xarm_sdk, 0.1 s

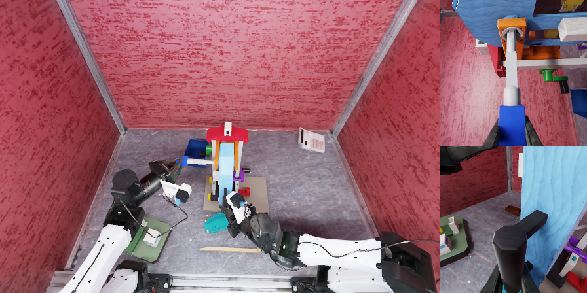R 207 23 201, 70 67 -24, 69 -72 1, 18. L 303 171 313, 74 -67 0, 1 1 -100, 24. Camera -122 37 898, 65 1 -76, 2 -100 1
right.set_servo_cartesian([207.2, 23.0, 200.8, 178.1, -76.2, 45.5])
right.set_gripper_position(157)
left.set_servo_cartesian([303.2, 171.2, 313.2, -89.8, 0.8, -132.3])
left.set_gripper_position(209)

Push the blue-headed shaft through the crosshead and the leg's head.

right.set_servo_cartesian([207.1, 22.9, 200.5, 178.4, -76.2, 45.2])
right.set_gripper_position(0)
left.set_servo_cartesian([305.2, 164.8, 312.3, -89.9, 0.7, -131.7])
left.set_gripper_position(0)
